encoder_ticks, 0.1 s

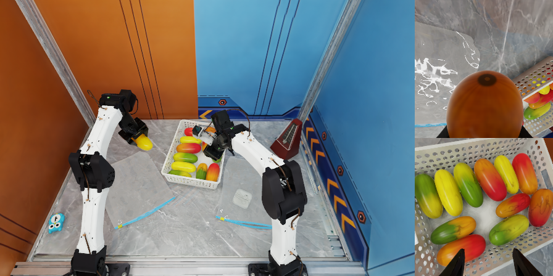R joints 24 112 96 -44 -9 -37, 436 -77 153, 39 35 -85, 85 -48 20, 57. L joints -6 141 150 -91 9 -53, 483 227 155, 13 -17 -98, 71 -67 21, 53. Camera -136 -58 890, 65 -1 -76, 0 -100 1
2325,3328,3138,1551,1945,1631,57,1976,3649,3751,1011,2151,1441,53

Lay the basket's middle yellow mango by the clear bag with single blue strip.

2369,3517,3389,1332,1870,1488,57,2027,3654,3589,1101,2192,1530,45
